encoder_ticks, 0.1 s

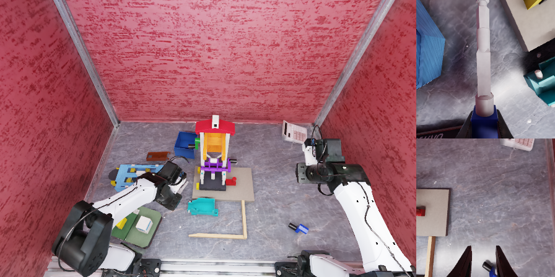R joints 0 66 66 -58 -1 0, 288 -304 227, 53 0 -85, 0 -100 0, 27. L joints -26 82 46 -43 -1 4, 239 190 60, 19 -8 -98, -49 -87 -3, 24. Camera -122 37 898, 65 1 -76, 2 -100 1
2048,2800,2802,1388,2040,2049,27,1749,2978,2573,1561,2042,2090,24

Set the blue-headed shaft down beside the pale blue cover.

2048,2800,2802,1388,2040,2049,27,1775,3050,2628,1615,2046,2051,0
